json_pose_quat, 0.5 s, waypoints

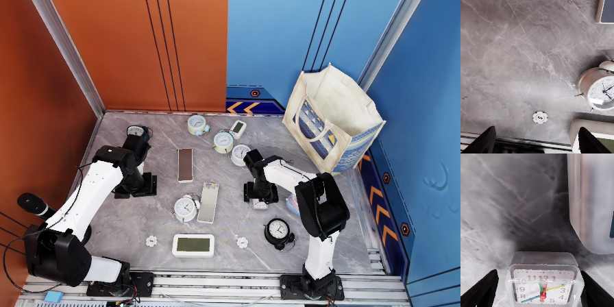R 300 -149 21, 0 0 -100, 1 -100 0, 78. L 248 256 162, 10 2 -100, 14 -99 -1, 78. Camera -139 -19 964, 57 -2 -82, 1 -100 3
{"right": {"position": [0.300, -0.149, 0.021], "rotation": [0.001, 1.000, 0.004, 0.001], "gripper": 0.078}, "left": {"position": [0.248, 0.256, 0.162], "rotation": [0.008, -0.996, -0.068, -0.049], "gripper": 0.078}}

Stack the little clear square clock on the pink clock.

{"right": {"position": [0.293, -0.153, 0.016], "rotation": [0.007, 1.000, 0.003, -0.006], "gripper": 0.077}, "left": {"rotation": [0.007, -0.996, -0.067, -0.050]}}
